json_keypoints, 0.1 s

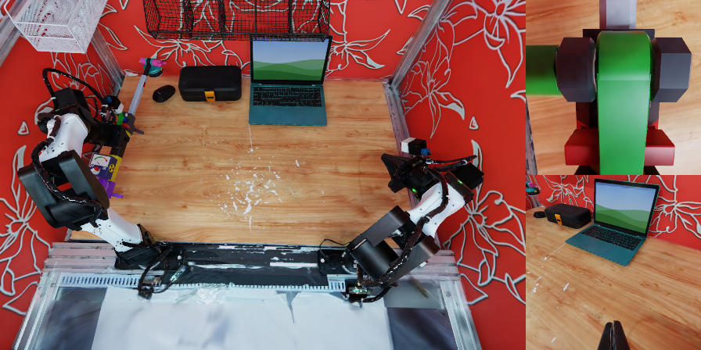R 250 -373 201, 82 50 -29, 52 -86 0, 0. L 352 428 122, 44 -8 -89, -17 -99 0, 33. Camera -154 -33 869, 46 0 -89, 2 -100 1
{"right": {"points": [151.7, -432.7, 235.8, 244.8, -364.7, 201.2, 255.2, -381.9, 201.2]}, "left": {"points": [298.9, 438.1, 229.7, 347.1, 402.3, 122.5, 356.2, 454.6, 122.3]}}

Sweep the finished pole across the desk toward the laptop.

{"right": {"points": [151.6, -432.6, 235.7, 244.8, -364.6, 201.1, 255.1, -381.7, 201.1]}, "left": {"points": [300.4, 438.0, 227.5, 347.2, 408.5, 119.1, 354.2, 449.0, 118.9]}}
